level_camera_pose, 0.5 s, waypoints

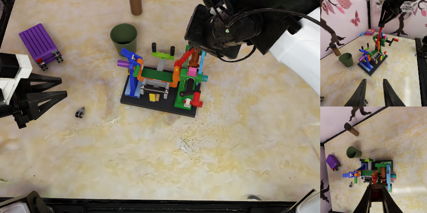R 82 448 354, -19 84 50, 92 34 -21, 22. L -216 478 254, 85 30 44, 46 0 -89, 32. Camera 712, -1 91 41, 100 1 0
R520612339481584550592534479022 L446620313585530544546500411032

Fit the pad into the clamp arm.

R519617339481586548592533478000 L446620313585530544546500411031
